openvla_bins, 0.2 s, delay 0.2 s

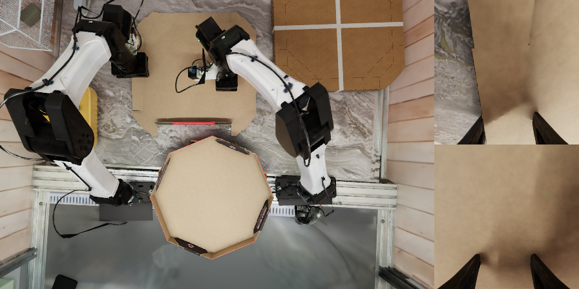R 30 -218 729, 2 2 100, -2 -100 2, 59. L -264 -239 730, 0 3 100, 100 -3 0, 51. Camera 739, 0 -2 -100

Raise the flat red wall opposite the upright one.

128 128 128 128 128 128 165 129 128 117 128 144 129 125
